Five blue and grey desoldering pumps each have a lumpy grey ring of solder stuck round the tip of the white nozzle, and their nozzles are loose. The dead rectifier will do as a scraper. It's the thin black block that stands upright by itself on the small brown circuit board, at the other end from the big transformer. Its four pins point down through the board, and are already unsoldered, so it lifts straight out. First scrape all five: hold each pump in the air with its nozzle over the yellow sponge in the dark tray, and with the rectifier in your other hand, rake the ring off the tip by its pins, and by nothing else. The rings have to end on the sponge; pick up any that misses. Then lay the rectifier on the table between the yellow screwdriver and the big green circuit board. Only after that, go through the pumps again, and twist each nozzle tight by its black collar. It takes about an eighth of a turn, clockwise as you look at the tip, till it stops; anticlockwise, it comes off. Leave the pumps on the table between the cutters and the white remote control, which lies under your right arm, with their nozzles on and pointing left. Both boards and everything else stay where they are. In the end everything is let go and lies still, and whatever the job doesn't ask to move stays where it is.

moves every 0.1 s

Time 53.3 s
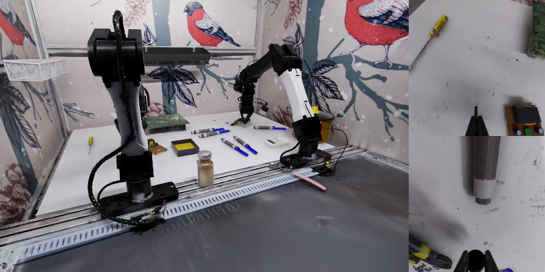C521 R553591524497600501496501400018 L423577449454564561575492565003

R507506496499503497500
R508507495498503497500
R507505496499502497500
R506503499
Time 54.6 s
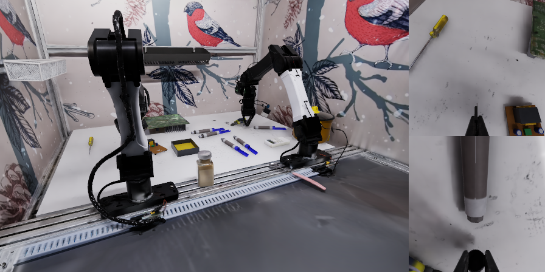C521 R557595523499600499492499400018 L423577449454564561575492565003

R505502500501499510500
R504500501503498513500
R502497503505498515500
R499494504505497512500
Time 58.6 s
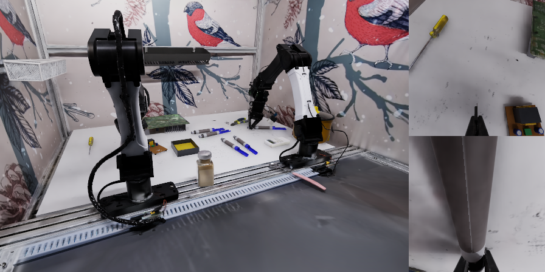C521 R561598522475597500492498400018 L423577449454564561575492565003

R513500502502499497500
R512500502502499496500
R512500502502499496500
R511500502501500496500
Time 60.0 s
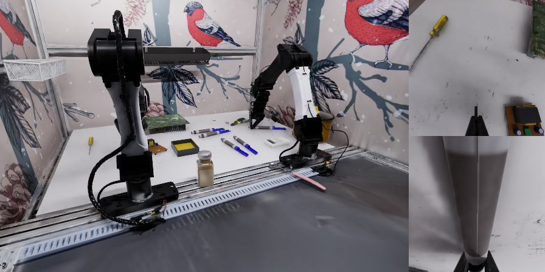C521 R563598523475597501493499400018 L423577449454564561575492565003

R511500500501500496500
R511500499501500497500
R511500499501500497500
R512500499500500497500
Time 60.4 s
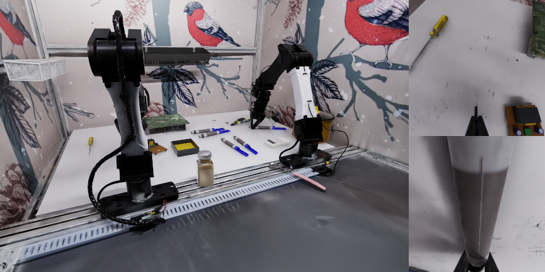C521 R564598523475597502493500400018 L423577449454564561575492565003

R511500499500500496500
R511500498500500496500
R511500498500500496500
R511500497500500497500
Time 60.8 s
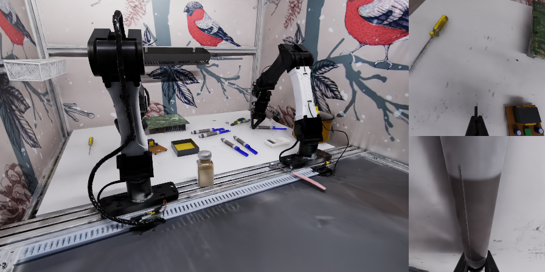C521 R565598523475597502493500400018 L423577449454564561575492565003

R512500497500500497500
R511500497499500497500
R509500497499500497500
R507500497499500497500
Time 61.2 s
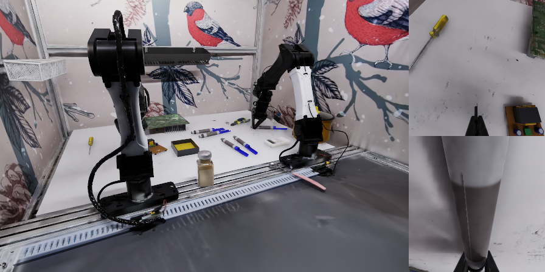C521 R566598523475597502493501400018 L423577449454564561575492565003

R507500497499500497500
R506500497499500497500
R506500497499500497500
R505500496499500497500
R505500496499500497500
R505500496499500497500
R504500496
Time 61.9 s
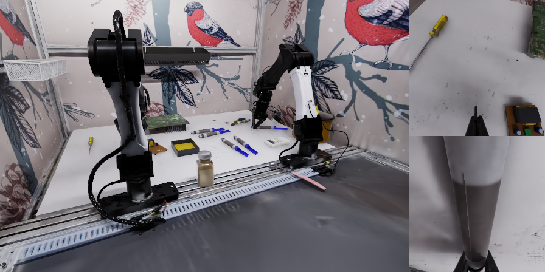C521 R567598523476597502493501400018 L423577449454564561575492565003

R503500496
R501499495
R501499495
R500499495
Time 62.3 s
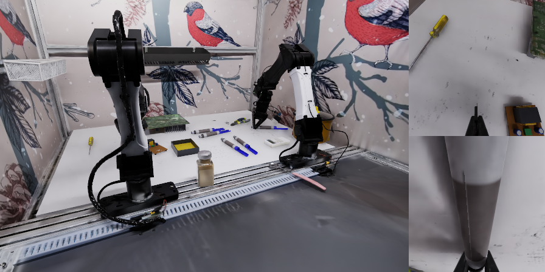C521 R567598523477597503493501400018 L423577449454564561575492565003

R499499495
R499499495
R499499495
R499499495
R498499495
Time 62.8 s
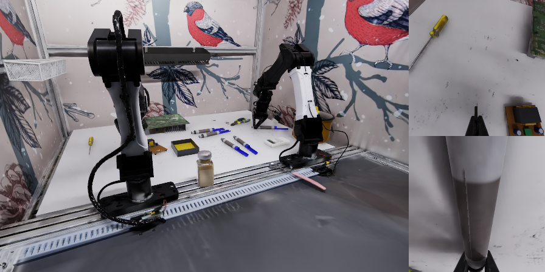C521 R568598523478598503493501400018 L423577449454564561575492565003

R498499495
R497499496
R497499497
R496499498
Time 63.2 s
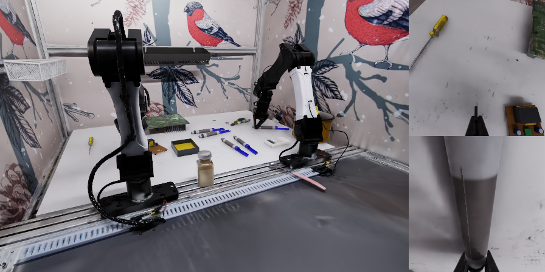C521 R569598523480598503492501400018 L423577449454564561575492565003

R496499498
R496499498
R496499498
R496499498
R497499498
R497499499
R497499499
R497499499
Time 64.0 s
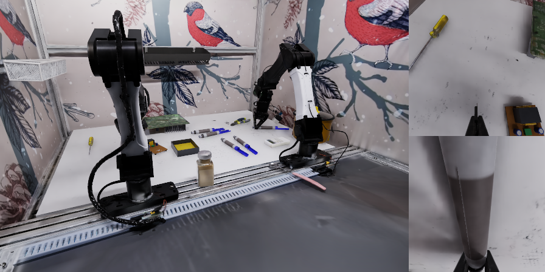C521 R569598522480598502492500400018 L423577449454564561575492565003

R498499500
R498499501
R498499501
R498499502
R499499502
R499499502
R499500503
R499499503
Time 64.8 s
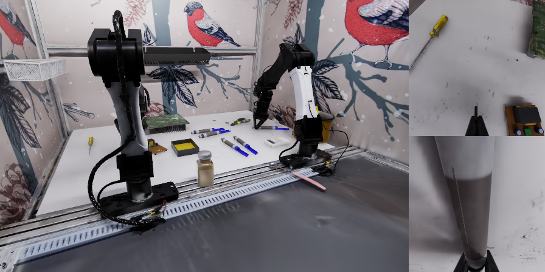C521 R568598522479598501492499400018 L423577449454564561575492565003

R499499503501500500522
R499499503501500500522
R499500503501500500514
R501499505
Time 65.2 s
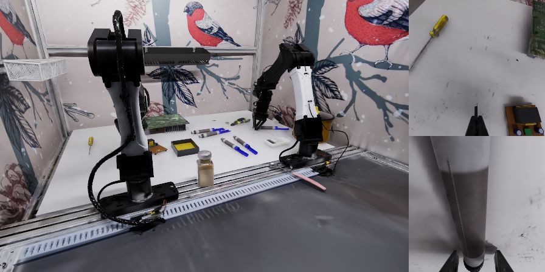C521 R568598521479598500493499400039 L423577449454564561575492565003

R501500505
R501500505
R501493505
R501487505
R501476504
R501466504
R502469503503497500500
